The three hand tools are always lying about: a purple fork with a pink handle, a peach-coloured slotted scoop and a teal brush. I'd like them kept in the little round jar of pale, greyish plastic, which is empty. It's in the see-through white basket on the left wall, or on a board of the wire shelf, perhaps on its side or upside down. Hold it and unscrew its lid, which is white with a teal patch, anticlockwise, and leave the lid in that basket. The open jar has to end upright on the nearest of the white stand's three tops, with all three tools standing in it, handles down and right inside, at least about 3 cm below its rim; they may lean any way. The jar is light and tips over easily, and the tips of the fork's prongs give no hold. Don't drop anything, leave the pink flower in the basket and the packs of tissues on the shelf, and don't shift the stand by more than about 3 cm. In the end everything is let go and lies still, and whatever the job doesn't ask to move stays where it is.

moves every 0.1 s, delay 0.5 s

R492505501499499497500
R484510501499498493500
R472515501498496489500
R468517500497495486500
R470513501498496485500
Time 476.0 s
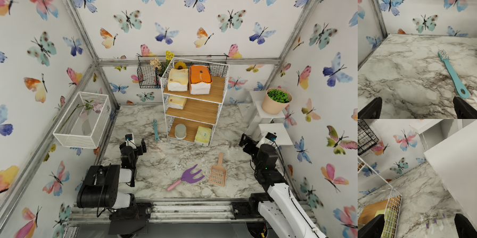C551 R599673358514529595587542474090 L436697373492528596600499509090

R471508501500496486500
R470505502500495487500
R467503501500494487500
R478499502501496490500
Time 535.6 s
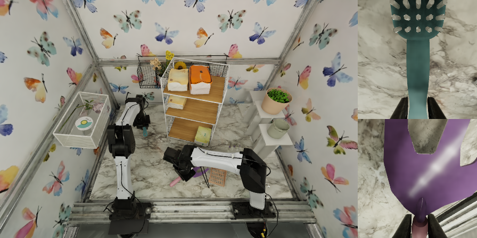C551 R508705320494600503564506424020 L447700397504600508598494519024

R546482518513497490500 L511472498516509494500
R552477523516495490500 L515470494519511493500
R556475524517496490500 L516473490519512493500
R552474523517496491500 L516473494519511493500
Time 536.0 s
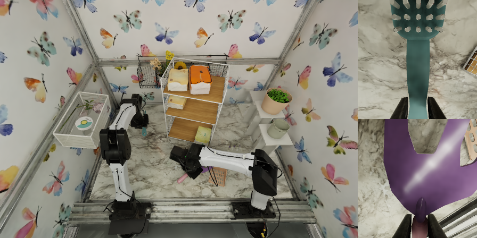C551 R517700324500599514566511426020 L448692392510598517599488512024

R544477521515496491500 L516475500519510493500
R533489515510497491500 L514485505514508495500
R533489515510497491500 L514487503513508495500
R534487514511498492500 L515485502514509495500
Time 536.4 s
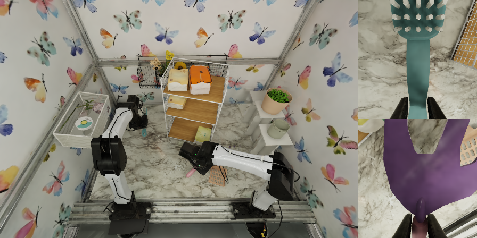C551 R529692330502596529568520430020 L450684387517594529598482502024

R537482516513498493500 L517482498516510494500
R529485514511499495500 L515482501515508495500
R528484515511499494500 L516481502515509495500
R529484515511499494500 L516482502516509494500
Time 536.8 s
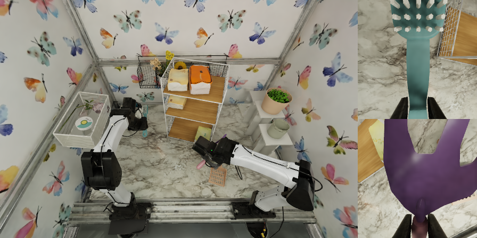C551 R541682337503590544570529435020 L453677382525588541597477491024

R532481517513500494500 L517482499516510494500
R526484514511500495500 L515483501514508495500
R525483513511500495500 L516480502515509495500
R526483513512501494500 L517480501516509494500
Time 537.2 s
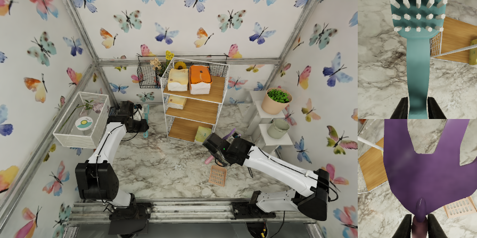C551 R551674340505584554571535439020 L456672379531581549595474483024

R531479514513502494500 L518481497517510494500
R524483512511501495500 L516482500515509495500
R524481512512502495500 L516479501516509495500
R525481511512502494500 L517478501516510495500
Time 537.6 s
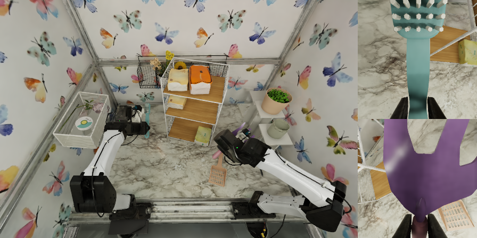C551 R560666343506577563572541443020 L459668375538574556593472474024

R530477512513504494500 L518477497517510494500
R523481511511503495500 L516479499515509495500
R522480510511503494500 L516477499516510495500
R523479509512504493500 L516477498517510495500
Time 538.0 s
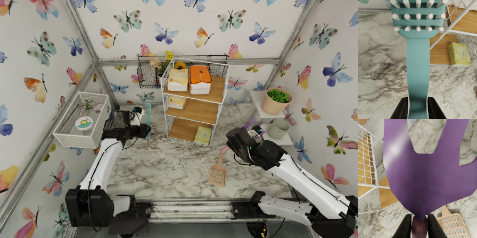C551 R569658345509569572571546447020 L461664371544565562590472466024

R529475508513505493500 L517476495518511495500
R523479508511504495500 L515478497515509496500
R523478507511505494500 L514475497516509496500
R523477507512505493500 L514475495517510496500
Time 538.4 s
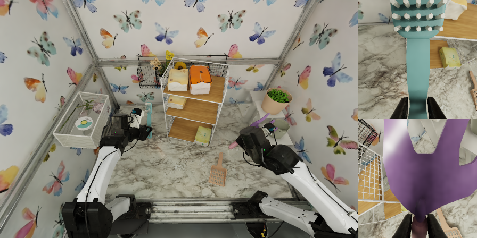C551 R578651346513560579571550450020 L464660368550556566586472458024

R527473506513507492500 L515475491518511495500
R521478506511505493500 L513477494516510496500
R521477506510506493500 L513474494516510496500
R523475506510507492500 L513472492517510496500
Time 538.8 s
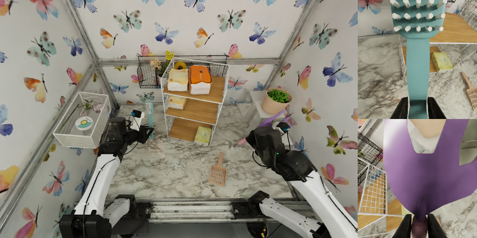C551 R588642346520548585570553453020 L467655365557544569582474449024

R529471504512509491500 L513471488518511496500
R536463503514511488500 L513465481522512495500
R540457503515513486500 L514460477525514494500
R540462508512513485500 L512462477523513495500
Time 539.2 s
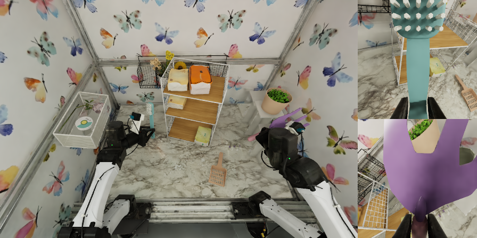C551 R597634344529537588570554454020 L470650360564533570577478440024

R536466513510511485500 L511464480521512496500
R525473516507506488500 L508472486516510497500
R525482523504505489500 L506482493511507498500
R528489529501505490500 L504488498507505498500
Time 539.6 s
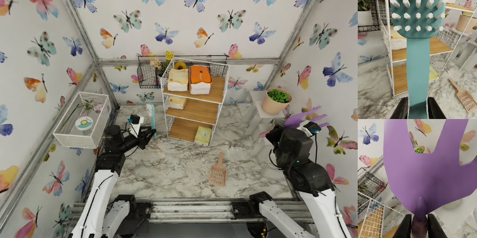C551 R609626342544526586569552450020 L472643354571519568570485430024

R521492526501503492500 L503492501504504499500
R519499528501502494500 L502494502503503499500
R519503528501501495500 L501495503
R516512527501501496500 L500495504
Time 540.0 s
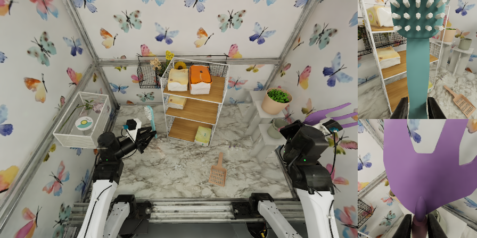C551 R623617340561513578566546441020 L475634347578504562563497422024

R508520527501500497500 L500496504
R497523523502498498500 L500496505
R493521519504497498500 L501496504
R494517514506498498500 L500497503
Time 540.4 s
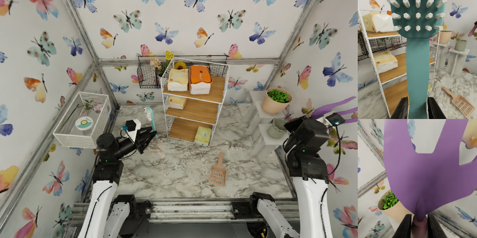C551 R631616345568511573564540434020 L475633346580501560560499420024

R497517511506499498500 L500499503
R497513510506500498500
R496509510507500498500
R495506510506499499500
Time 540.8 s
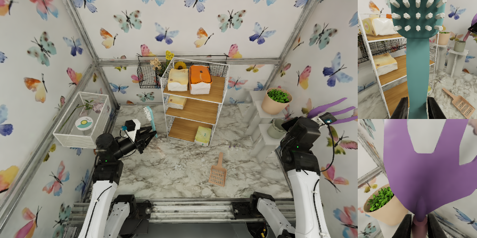C551 R634624350570513571563536431020 L476632346580499559559500420024

R496506509505499499500
R496504508505499499500
R495505509505499499500
R495506509505499499500
